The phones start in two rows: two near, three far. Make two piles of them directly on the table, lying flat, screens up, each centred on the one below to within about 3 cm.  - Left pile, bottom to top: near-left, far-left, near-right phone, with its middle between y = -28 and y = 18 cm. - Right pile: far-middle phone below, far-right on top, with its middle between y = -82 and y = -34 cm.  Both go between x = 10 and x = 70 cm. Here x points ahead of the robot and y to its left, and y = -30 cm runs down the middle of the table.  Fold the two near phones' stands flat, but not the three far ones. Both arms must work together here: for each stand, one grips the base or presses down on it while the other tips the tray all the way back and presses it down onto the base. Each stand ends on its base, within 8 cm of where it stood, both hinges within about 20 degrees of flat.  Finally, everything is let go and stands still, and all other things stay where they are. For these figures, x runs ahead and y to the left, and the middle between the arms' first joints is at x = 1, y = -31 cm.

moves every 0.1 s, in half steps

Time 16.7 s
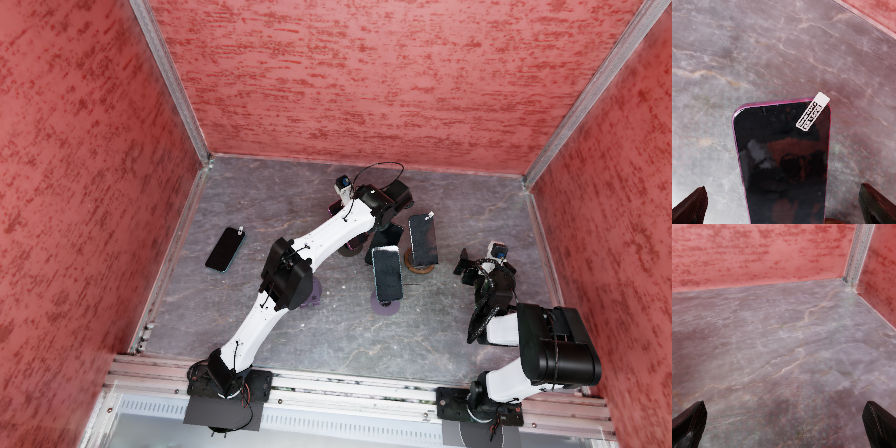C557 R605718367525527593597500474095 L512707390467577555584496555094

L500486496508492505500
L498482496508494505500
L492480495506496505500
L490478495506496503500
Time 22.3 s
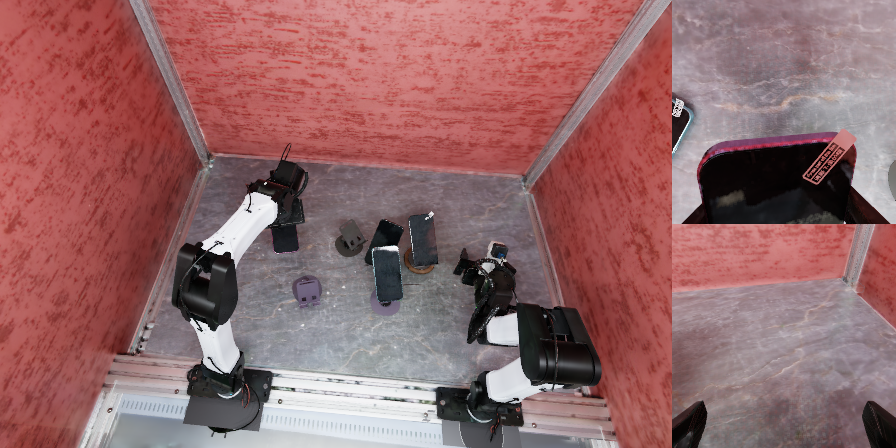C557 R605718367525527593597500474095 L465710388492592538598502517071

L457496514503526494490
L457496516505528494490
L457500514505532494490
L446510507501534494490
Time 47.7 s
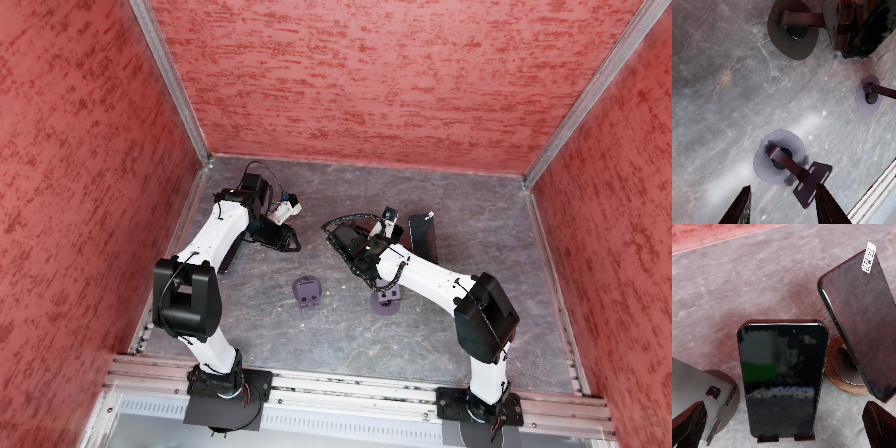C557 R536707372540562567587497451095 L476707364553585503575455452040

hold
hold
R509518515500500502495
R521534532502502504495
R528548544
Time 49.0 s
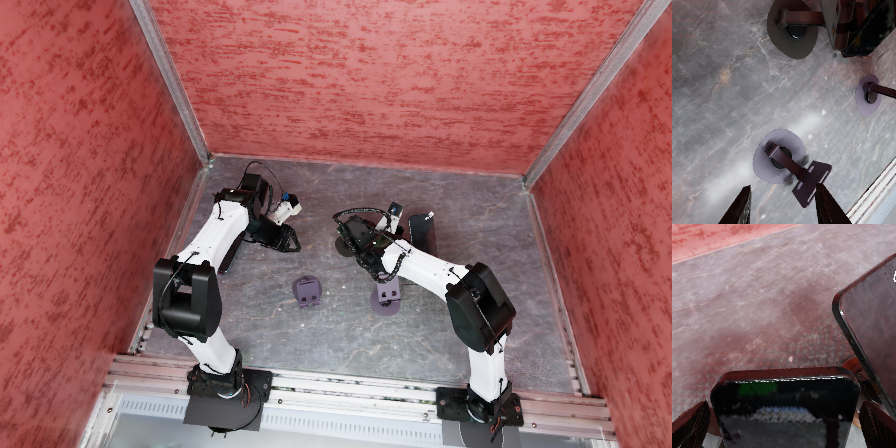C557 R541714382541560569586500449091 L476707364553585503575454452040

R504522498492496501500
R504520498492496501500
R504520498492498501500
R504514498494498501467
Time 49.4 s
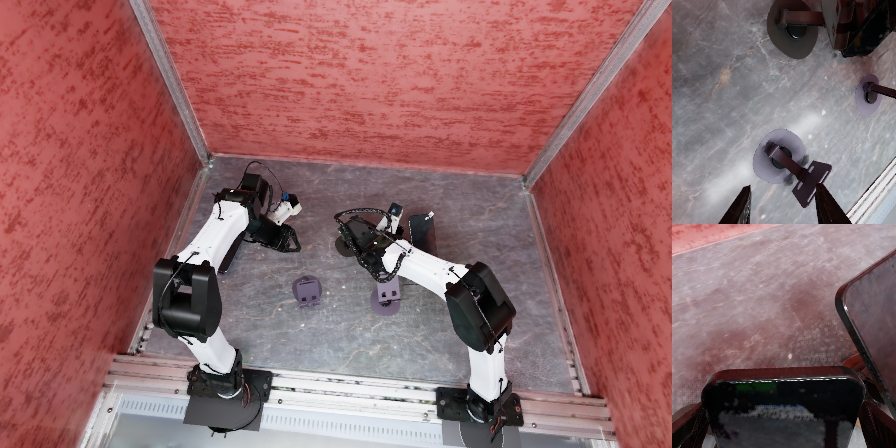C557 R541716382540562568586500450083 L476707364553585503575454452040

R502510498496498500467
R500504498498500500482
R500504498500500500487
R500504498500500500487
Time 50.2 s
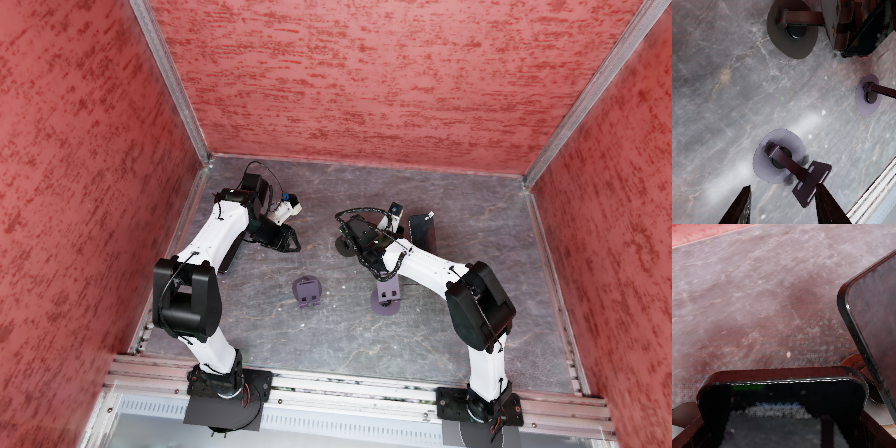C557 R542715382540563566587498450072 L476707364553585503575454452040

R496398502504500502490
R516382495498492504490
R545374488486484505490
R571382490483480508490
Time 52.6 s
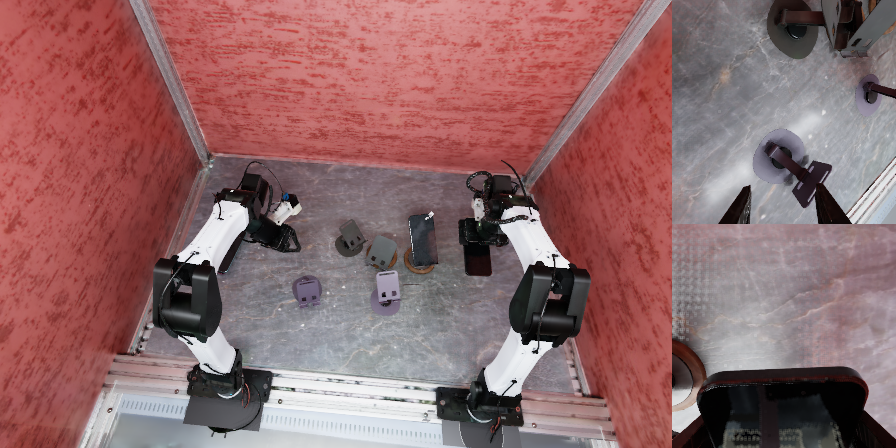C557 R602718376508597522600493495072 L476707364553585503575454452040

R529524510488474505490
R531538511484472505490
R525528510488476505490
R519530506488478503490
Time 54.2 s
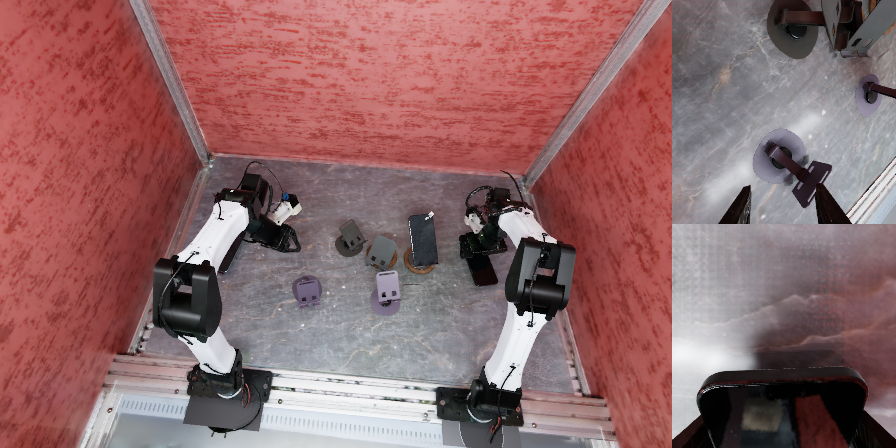C557 R608740376501600505599498516072 L476707364553585503575454452040

R496502502
R496498502
R496498502
R496498502
R496498502
R496498502
R496498502
R496498502
R496498502
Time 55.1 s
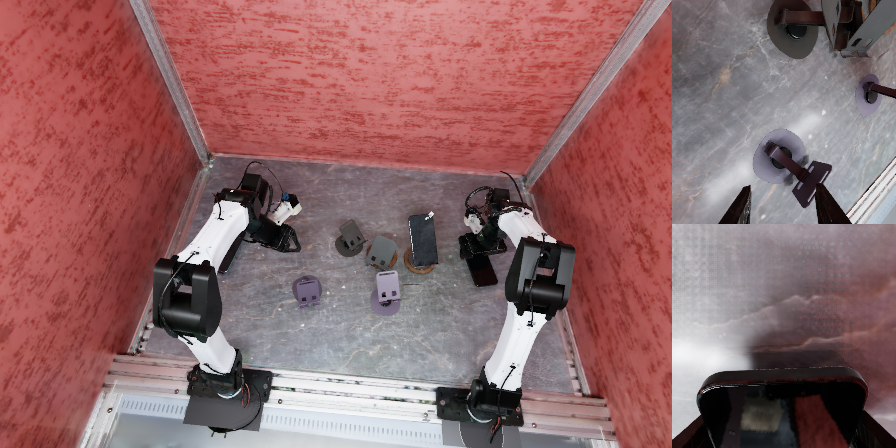C557 R608740376501600505599498516072 L476707364553585503575454452040

R496498502
R496498502
R496498502
R496498502
R496496502500498502525
R496496502500498502525
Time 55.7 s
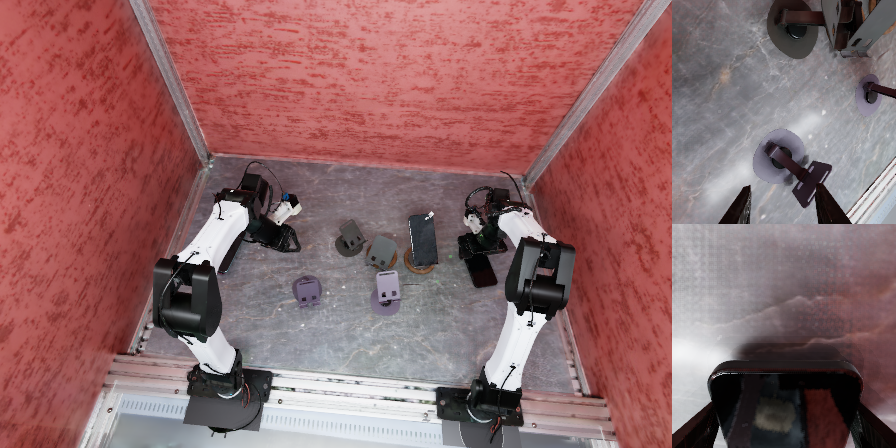C557 R608740376500600506599499517086 L476707364553585503575454452040

R498494502500500500518
R502492500
R504478500
R504464500
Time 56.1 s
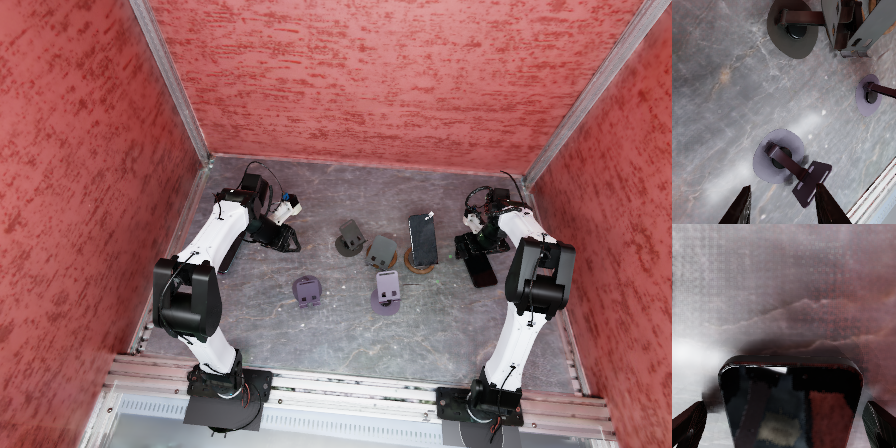C557 R607740376499600506598500517095 L476707364553585503575454452040

R504440500
R504422498
R485396493510502499500
R469372489522502502500
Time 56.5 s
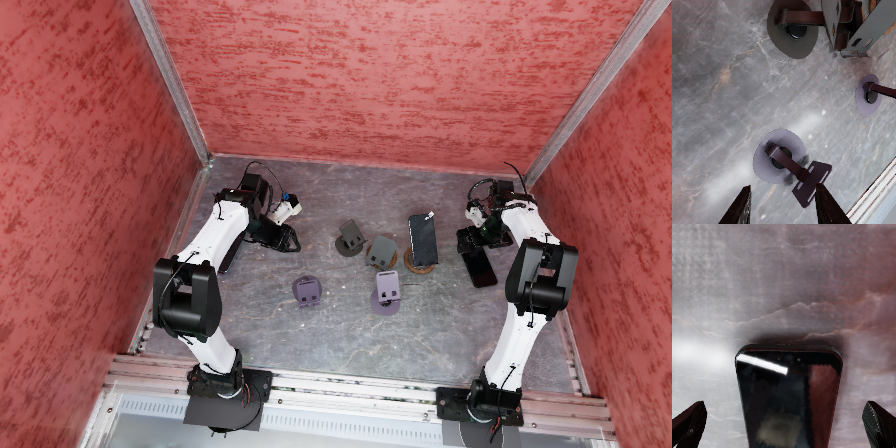C557 R607734378498600506598500517095 L476707364553585503575454452040

R436362483532502503500
R412366483538504503500
R398398487535504505500
R405426494531506505500
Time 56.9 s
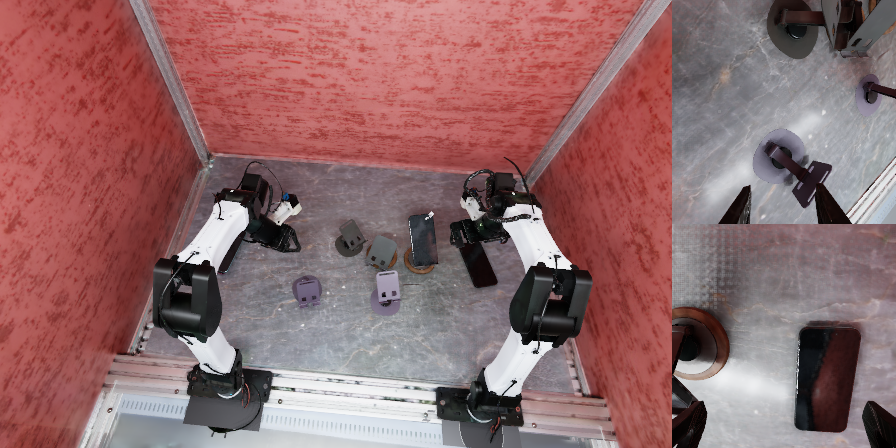C557 R593714375495597524598500520095 L476707364553585503575454452040

R424444501529510506500
R428450502530512503500
R426446504532512503500
R430442508534512503500
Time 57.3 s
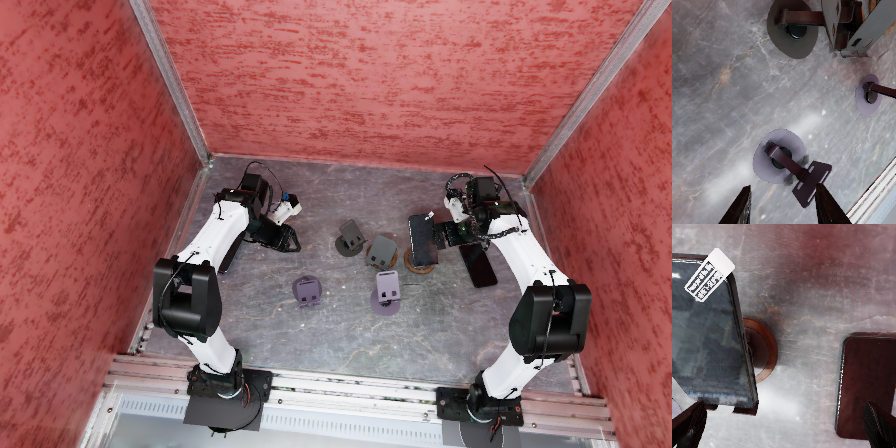C557 R579710374491594533598502521095 L476707364553585503575454452040

R455448514530512499500
R469458517528514500500
R475468518524514498500
R475472514524514498500
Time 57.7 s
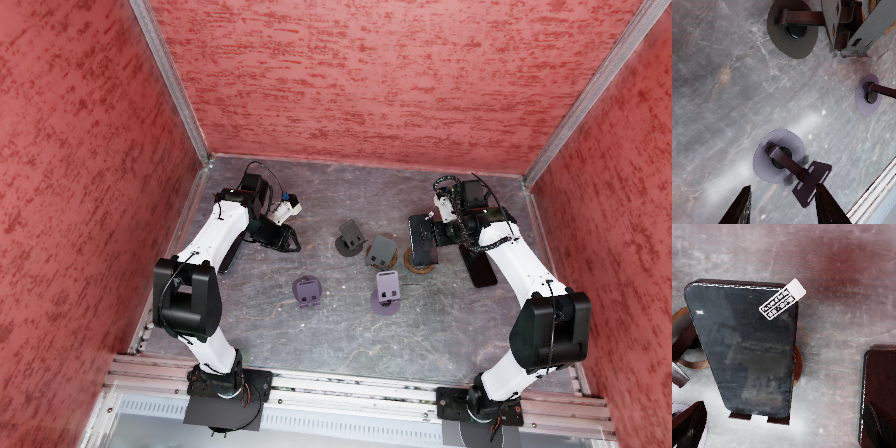C557 R571707374490591540598502520095 L476707364553585503575454452040

R477468516524512498500
R483464515524512498500
R489462517522512498500
R491464515522512498500
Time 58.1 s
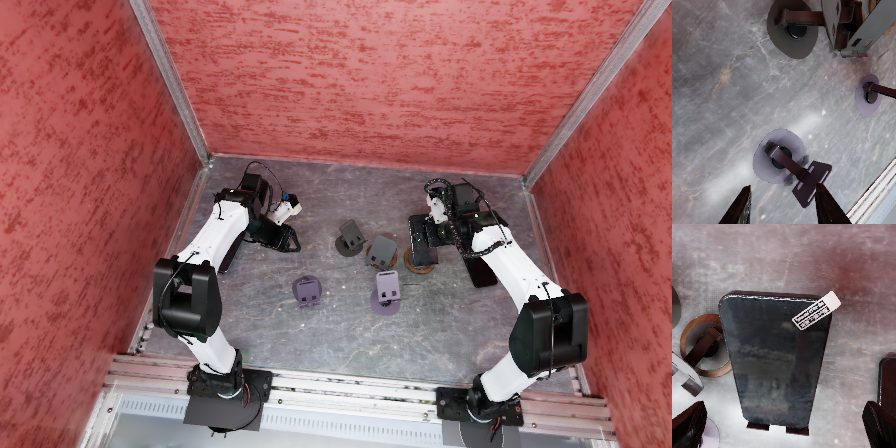C557 R567707375489589544598502520095 L476707364553585503575454452040

R491466513520512498500
R491468513520510498500
R495466512520510498500
R501466512518510496500
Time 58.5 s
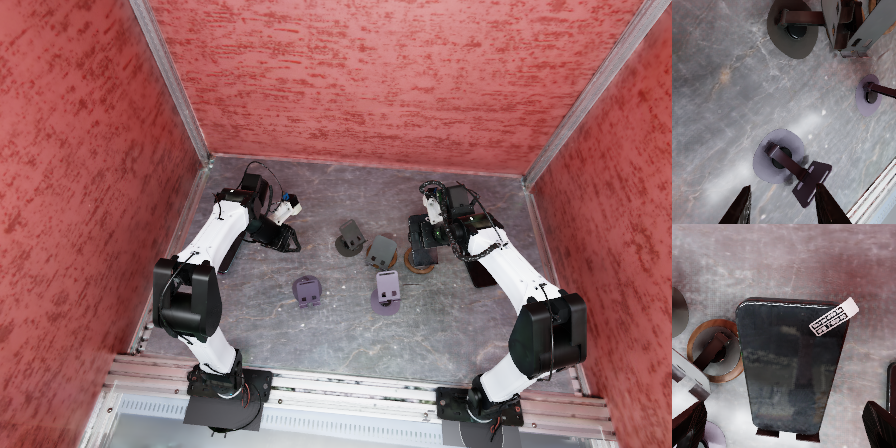C557 R564707375489588546598502520095 L476707364553585503575454452040

R505464512518510496500
R507464511516510497500
R507464511516510497500
R509466511516510499500
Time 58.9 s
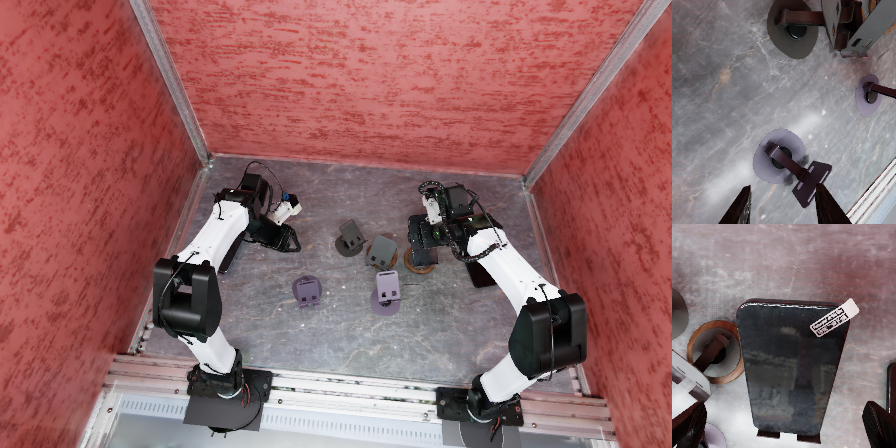C557 R564707375489588547598502519095 L476707364553585503575454452040

R507466509516510499500
R507470509514508499500
R505482506508506497500
R502496504
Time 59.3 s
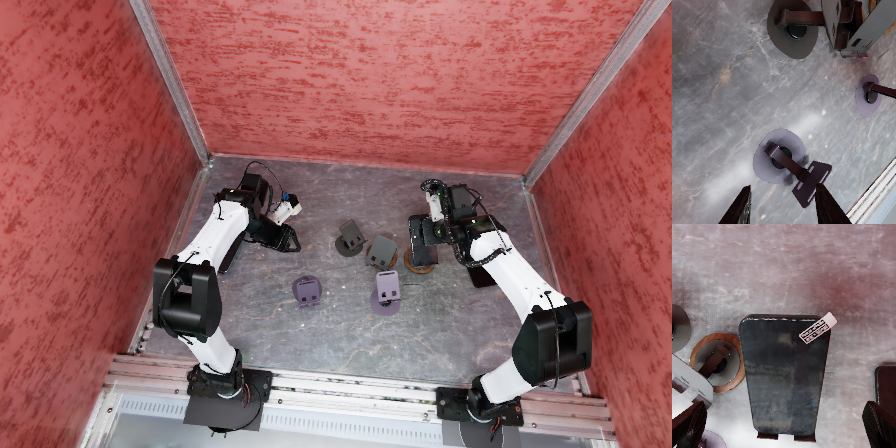C557 R565703376492584553599500516095 L476707364553585503575454452040

R502502502
hold
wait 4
R495524512498500498500
R490546523498504496500
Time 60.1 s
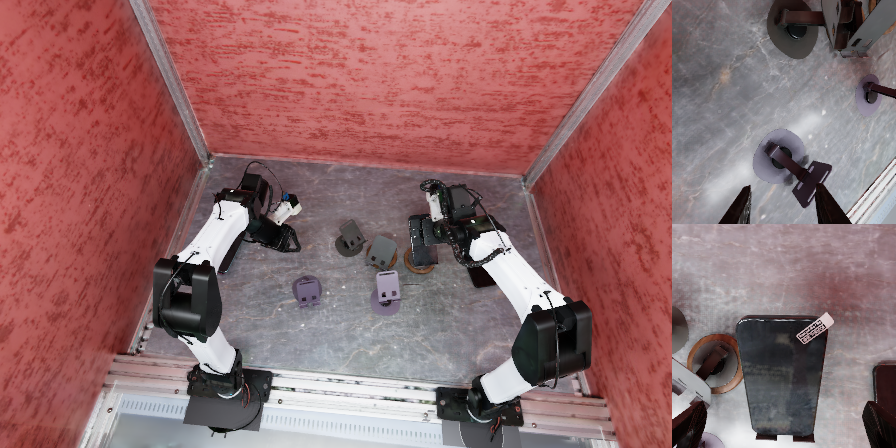C557 R565703377493584553599499515095 L476707364553585503575454452040

R489562533498504496500
R491570539
R497560536
R501552532
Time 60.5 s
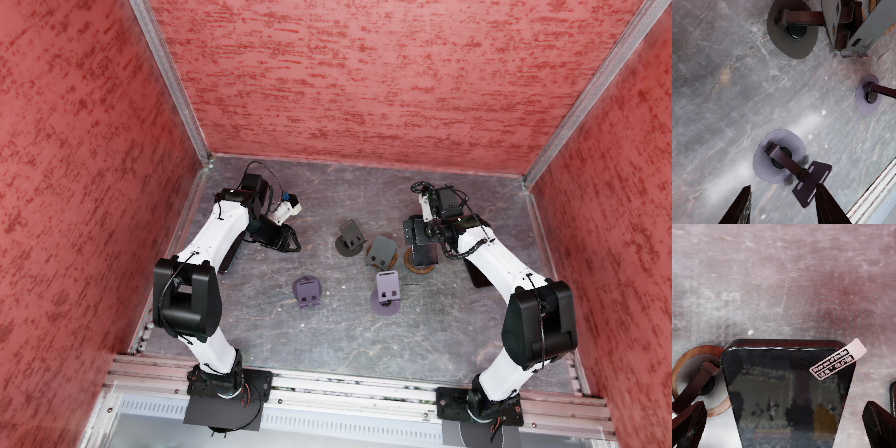C557 R563712382495585552599498514095 L476707364553585503575454452040

R502538522
R503528514
R505520506
R506518503
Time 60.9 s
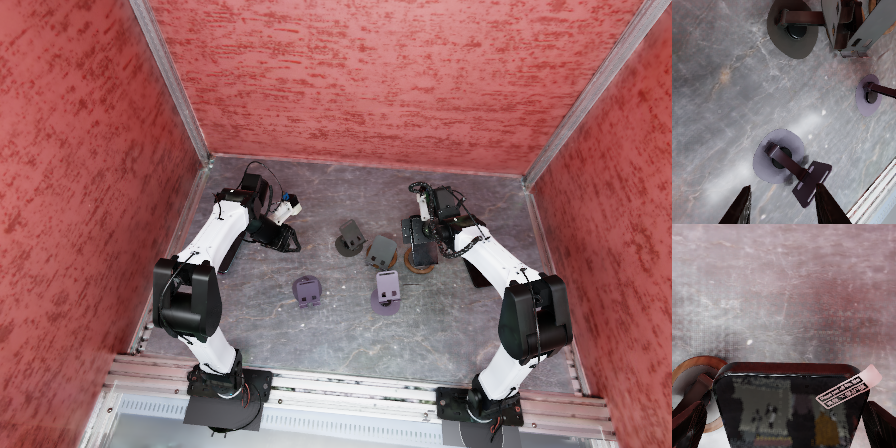C557 R563714385494584554599498514095 L476707364553585503575454452040

R506520499
R506520497
R506520497
R504518498
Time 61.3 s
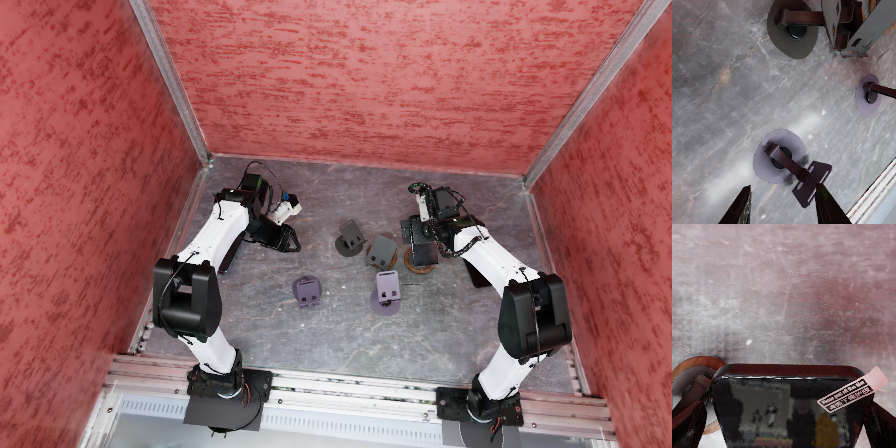C557 R563715384494585553599498514095 L476707364553585503575454452040

R504512498
R502504500
R502500500500500500463
R502498500500500500463
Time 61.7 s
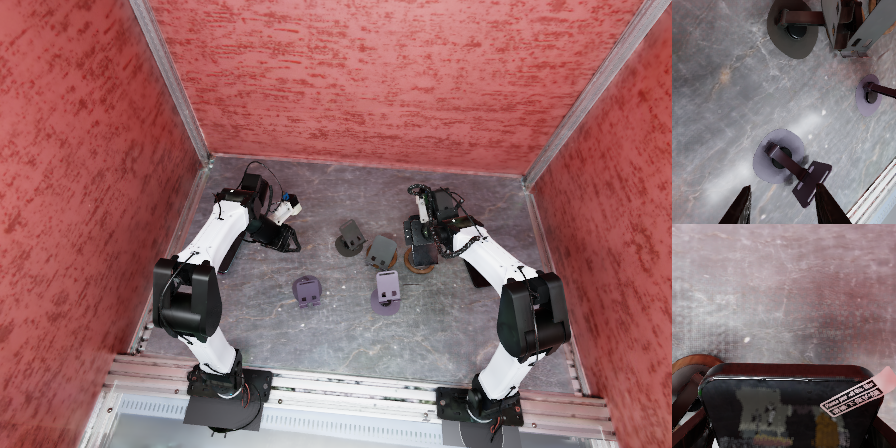C557 R563717384495585552599497514075 L476707364553585503575454452040

R502498500500500500479
R500498500500500500487
R498498500500500500487
R500498500500500500487
R497474516
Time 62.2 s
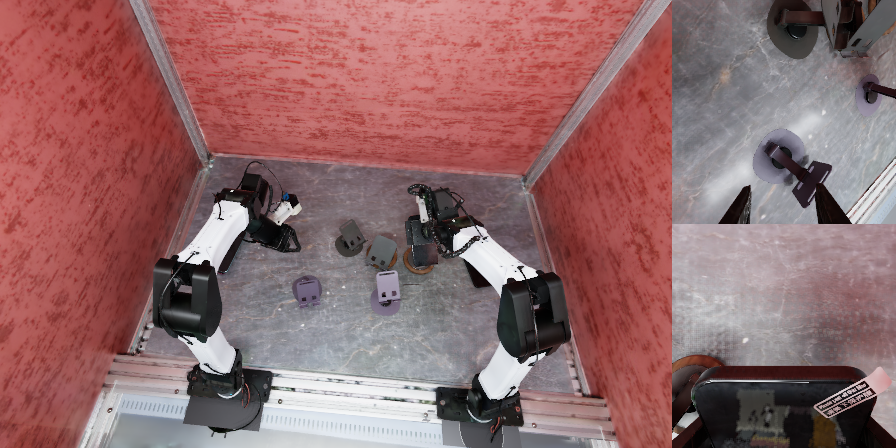C557 R563717384495585552599497514072 L476707364553585503575454452040

R495448533
R494422529
R497402516
R527418490496498500490
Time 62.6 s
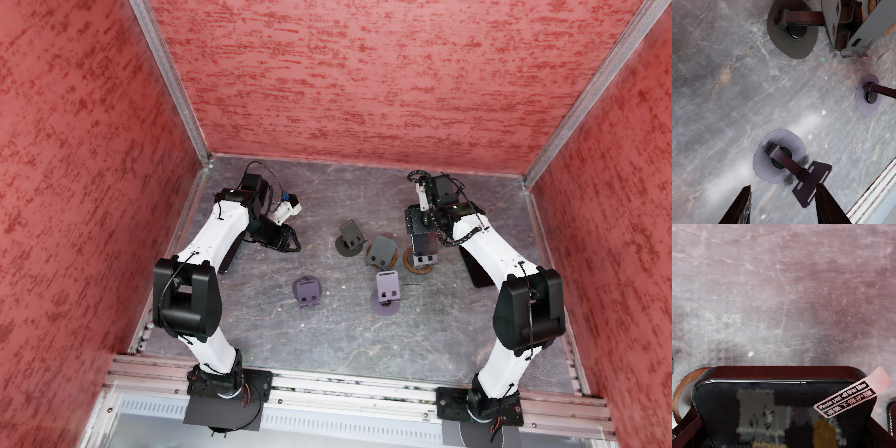C557 R562709389496585552599497513072 L476707364553585503575454452040

R558436473488498499490
R562450473488498499490
R566458470488494499490
R562464473488490499490
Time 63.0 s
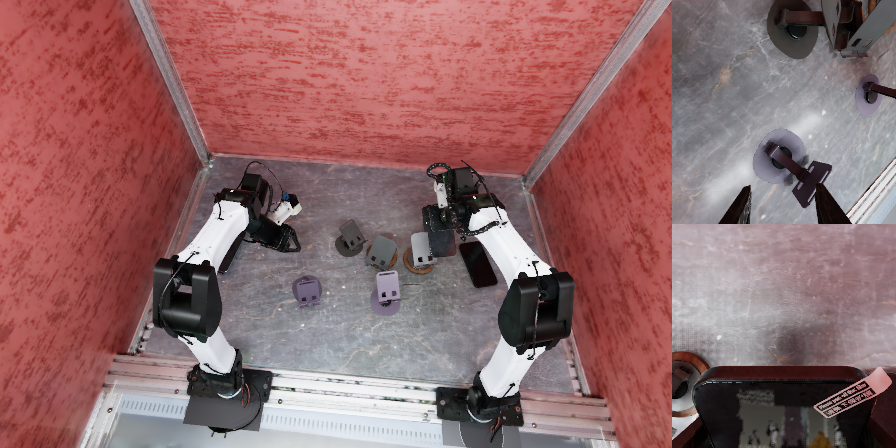C557 R575707386499590543599496510072 L476707364553585503575454452040

R566470472486488501490
R572480474486488501490
R572492474484488499490
R568506472482486500490
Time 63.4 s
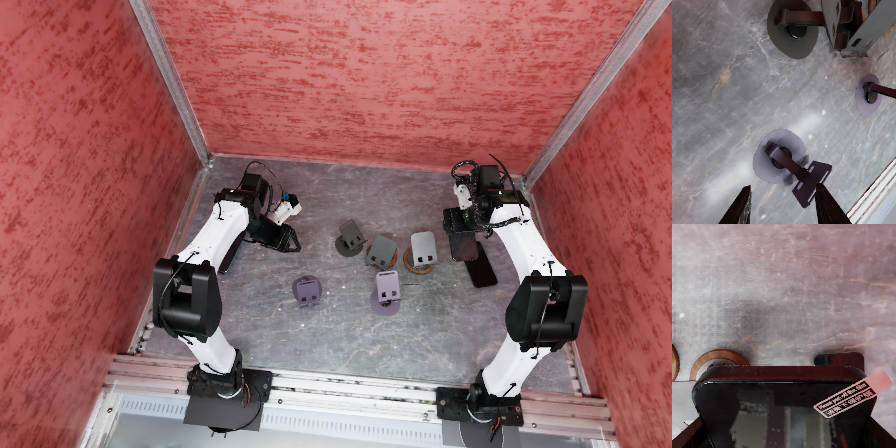C557 R589707382500593536599496510072 L476707364553585503575454452040

R562520477480486500490
R560530479480486502490
R560534479478486502490
R552540479480488502490
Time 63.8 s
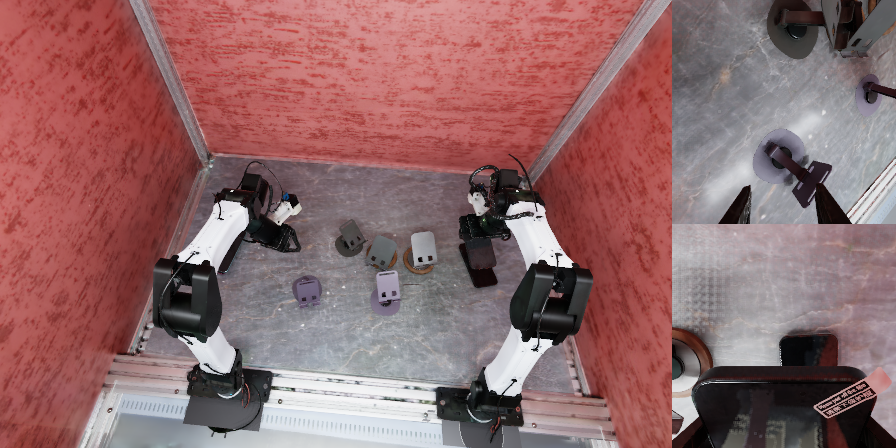C557 R601715379500597525599497512072 L476707364553585503575454452040

R547546482480488502490
R541550482480488502490
R529556485480488502490
R519554488482490502490
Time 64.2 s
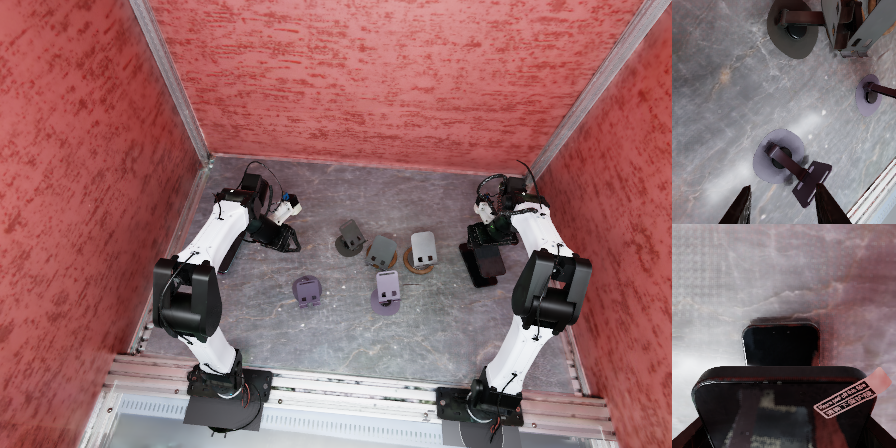C557 R609725376500599514599498514072 L476707364553585503575454452040

R509544491486490501490
R506532495490490499490
R504524498494492499490
R502522496496494498490
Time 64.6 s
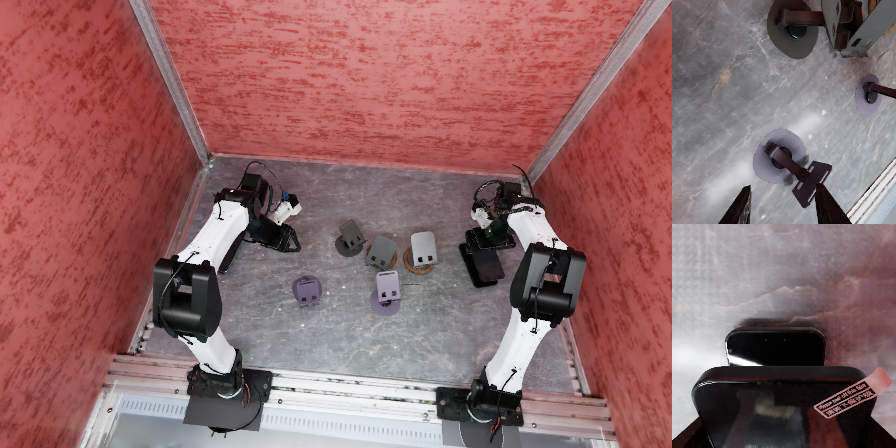C557 R610732376500599510599499516072 L476707364553585503575454452040

R501520494
R499522490
R499522488494496501490
R499522488494496501490
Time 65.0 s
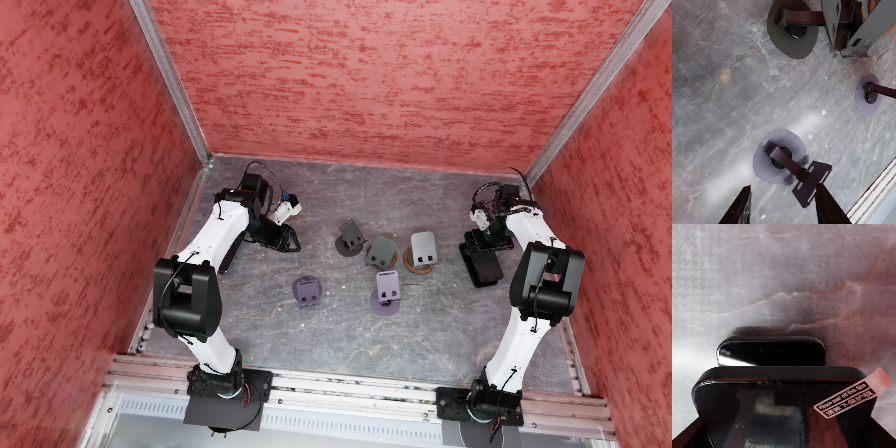C557 R610734377500599511599498517072 L476707364553585503575454452040

R499522488494496501490
R499520488494496501490
R497514488494498501490
R497510488494498501490
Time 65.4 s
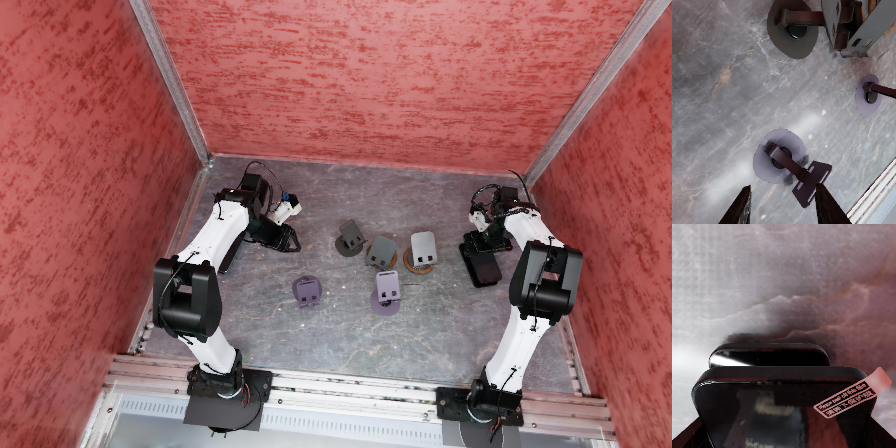C557 R610736377500599511599498517072 L476707364553585503575454452040

R497506486494498501490
R497504486494498501490
R497504484492498503490
R497504484492498503490
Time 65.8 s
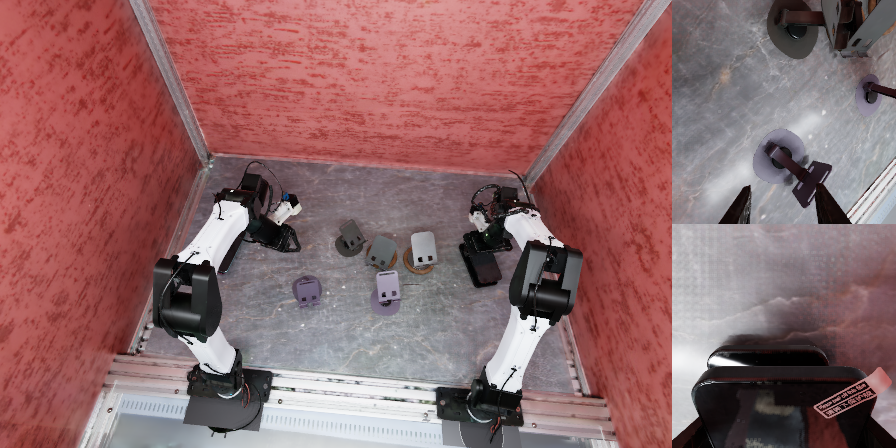C557 R610737377500599511599498517072 L476707364553585503575454452040

R497504484492498503490
R497502486494498501490
R497500490
R499500494
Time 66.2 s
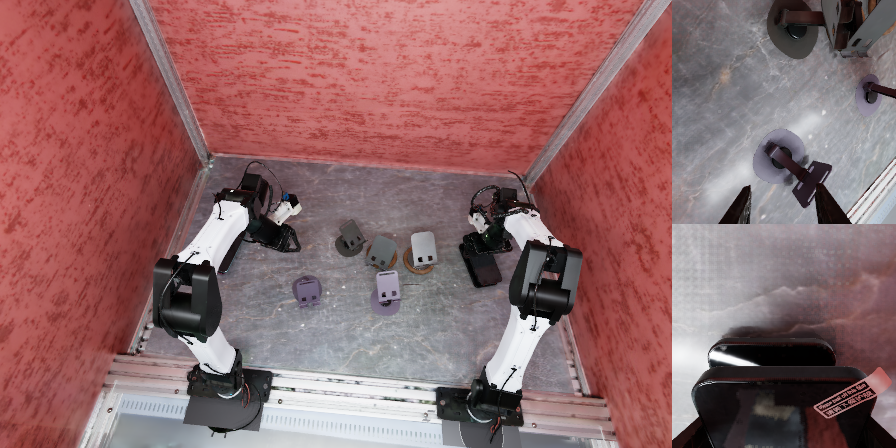C557 R610737376500600509598499517072 L476707364553585503575454452040

hold
hold
hold
hold
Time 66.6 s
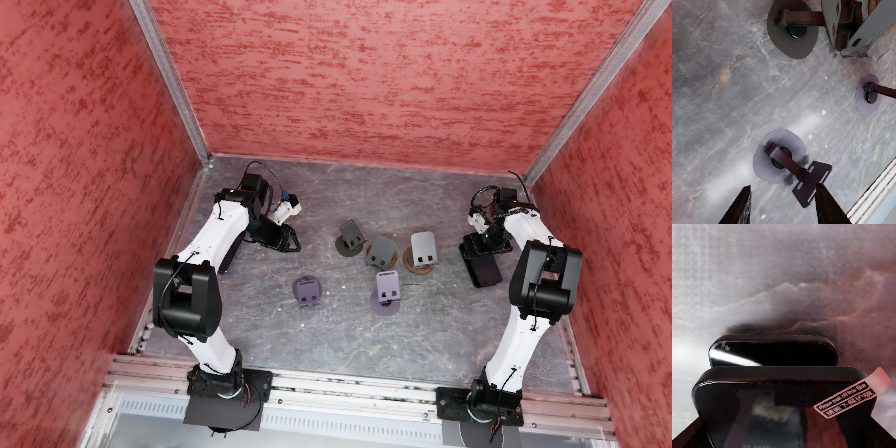C557 R610737375500600508598499518072 L476707364553585503575454452040

R500498500500500500525 L517480517499504490488
R500498500500500500525 L535462533498510480488
R500498502500500500518 L541458537498512476493
R500496502 L563478513493514470487
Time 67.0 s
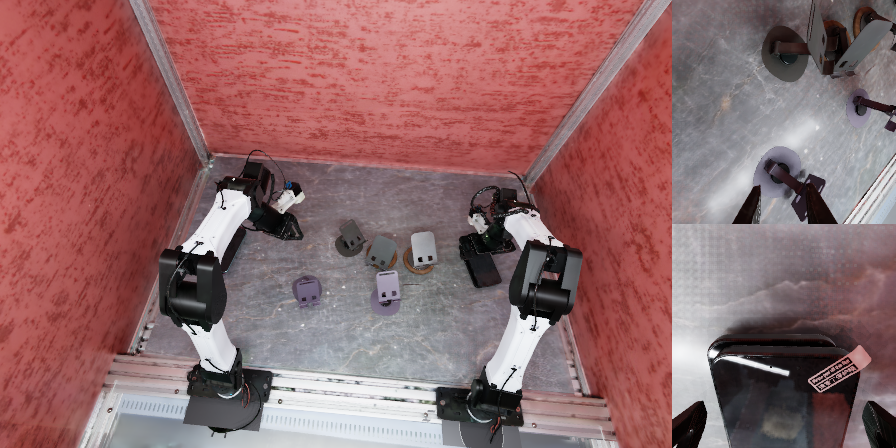C557 R610737375500600508598499518095 L479703371558581503571452449026

R500494502 L579500483489516469488
R500492502 L590510474489516469493
R500482504 L594522474489514465490
R501472506 L590534470489512465490
